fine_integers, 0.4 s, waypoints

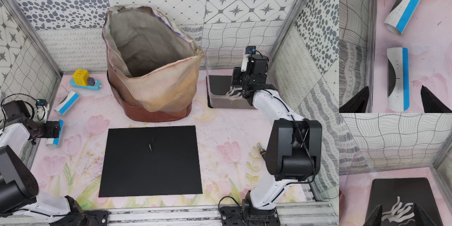R 524 -338 207, 87 -9 -49, -10 -99 0, 41. L 343 476 99, 50 17 -85, 2 -98 -19, 74. Camera -88 -40 850, 54 1 -84, -3 -100 -3
52448,-33847,20745,26623,-1341,15625,4145,34313,47628,9891,-28541,425,-7601,7440

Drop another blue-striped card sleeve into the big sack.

52448,-33847,20545,26638,-1309,15604,4396,35533,48397,4491,-28400,169,-7821,7497
